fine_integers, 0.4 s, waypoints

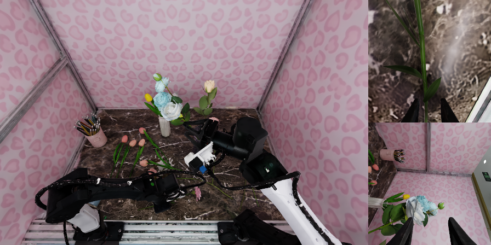R 212 -73 450, 46 88 -7, -3 9 100, 47. L 112 27 22, 5 -18 -98, -96 -28 1, 28. Camera -125 -67 885, 65 1 -76, 0 -100 -1
21188,-7334,44991,4251,20154,18541,4736,11177,2680,2194,24163,-18096,2176,2763

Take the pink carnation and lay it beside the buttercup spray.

21208,-7321,44988,4244,20143,18546,4830,10740,4802,5714,24691,-18229,1321,2851
